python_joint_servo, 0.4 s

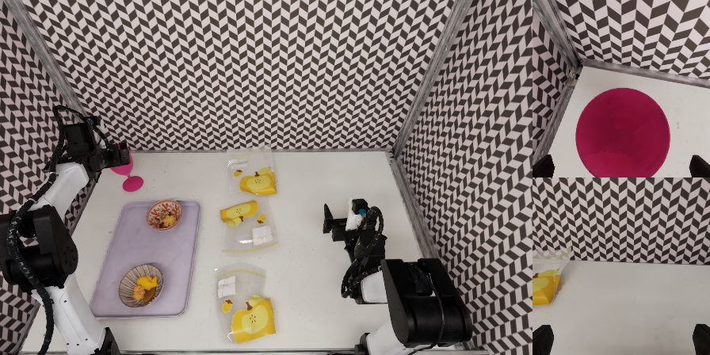R joints 1 89 14 72 -4 0, 378 -285 149, 99 9 -7, 9 -100 -1, 95. L joints 11 113 94 -19 0 0, 554 421 193, 77 17 -62, 21 -98 0, 94. Camera -102 -70 868, 64 1 -77, 0 -100 -1
right.servo_j([0.021, 1.560, 0.246, 1.252, -0.078, 0.001])
right.gripper.move(0.095)
left.servo_j([0.199, 1.965, 1.638, -0.328, 0.000, -0.005])
left.gripper.move(0.094)

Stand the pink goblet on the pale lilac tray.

left.servo_j([0.200, 2.008, 1.680, -0.315, 0.004, -0.005])
left.gripper.move(0.095)
